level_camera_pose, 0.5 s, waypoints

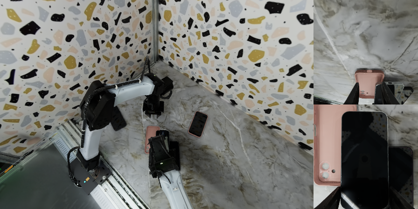R 28 728 159, 3 91 40, 100 -1 -4, 71. L -16 699 348, -1 99 -16, 100 1 -4, 31. Camera 769, 0 86 51, 100 0 0
R507682290503591540600499496071 L496675337499599484600501496031

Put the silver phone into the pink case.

R506680295502590544600500495060 L496675337499599484600501496030
